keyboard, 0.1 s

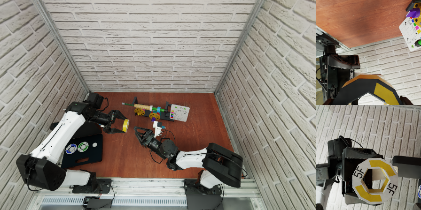R -107 616 322, -81 -20 55, -10 97 21, 93. L -178 612 356, 80 60 2, 12 -19 97, 66. Camera 881, 0 78 63, 100 0 0

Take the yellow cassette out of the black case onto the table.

L> x7
